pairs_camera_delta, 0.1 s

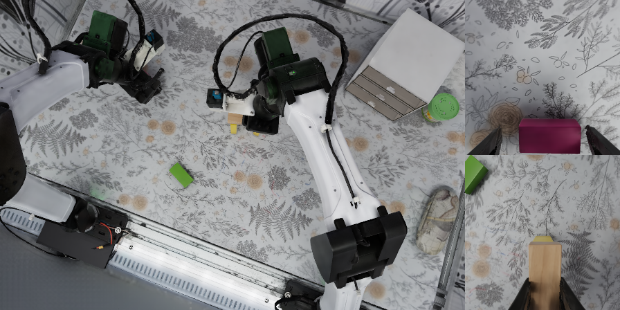R 35 -85 680, -34 12 93, 9 -98 16, 28. L -224 -198 783, 24 -10 97, 71 69 -11, 86. Camera 768, 0 -15 -99

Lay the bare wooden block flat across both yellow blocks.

R: position x=+1 y=+2 z=-2 rotation rx=+0.4 ry=+0.1 rz=+0.2 grip=-12 | L: position x=+0 y=+6 z=+5 rotation rx=-0.2 ry=+0.1 rz=+0.9 grip=-1
